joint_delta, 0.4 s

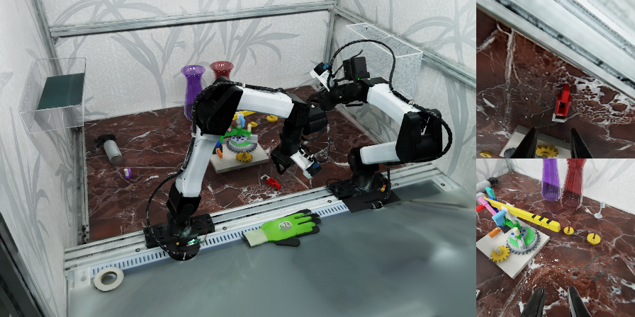R joints -2 39 38 -32 -33 -21, 246 -224 220, 71 52 -47, 59 -80 0, 23. L joints -82 112 89 -66 -12 68, 86 -61 84, 19 1 -98, -50 86 -9, 31. Camera -805 397 861, 76 -26 -60, -32 -95 0

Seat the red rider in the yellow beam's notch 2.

R500500500500502500499 L481532497485474528501
